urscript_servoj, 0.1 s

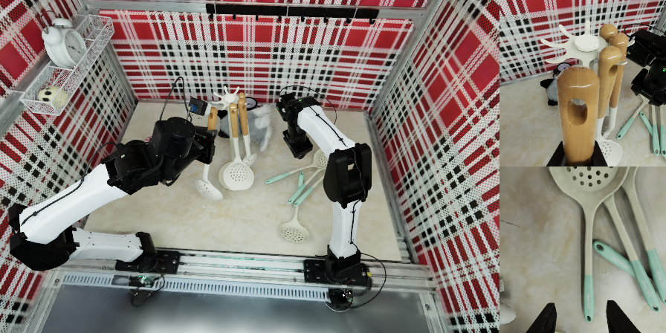R joints 23 116 106 -77 13 87, 384 -182 136, 13 -18 -97, -90 -43 -4, 40. L joints -57 62 76 -40 -32 -14, 250 91 372, 86 -34 -38, -37 -93 -2, 20. Camera -196 -35 885, 56 3 -83, 6 -100 1
servoj([0.4092, 2.0211, 1.8520, -1.3440, 0.2233, 1.5144]) # right
rq_move(147) # right
servoj([-0.9913, 1.0881, 1.3251, -0.7046, -0.5626, -0.2476]) # left
rq_move(202) # left

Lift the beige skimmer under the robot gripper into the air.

servoj([0.4113, 2.0407, 1.8250, -1.3701, 0.2572, 1.5240]) # right
servoj([-0.9913, 1.0881, 1.3251, -0.7046, -0.5645, -0.2476]) # left
rq_move(255) # left
